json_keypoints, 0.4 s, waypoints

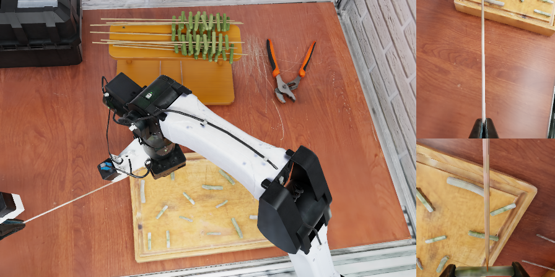R 280 2 109, 0 -1 -100, 90 44 -1, 46. L 157 267 104, 30 -64 -71, -90 -43 1, 1. Camera -4 -5 872, 40 -11 -91, -5 -99 10
{"right": {"points": [280.4, 4.1, 228.8, 250.1, -12.1, 109.2, 309.7, 16.8, 108.5]}, "left": {"points": [121.5, 343.8, 189.6, 147.6, 262.6, 104.5, 166.5, 271.6, 104.3]}}

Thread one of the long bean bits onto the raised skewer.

{"right": {"points": [271.1, 22.5, 228.6, 240.4, 12.4, 108.9, 297.0, 39.4, 108.5]}, "left": {"points": [121.7, 344.0, 189.5, 148.3, 263.2, 104.2, 166.3, 271.8, 104.0]}}
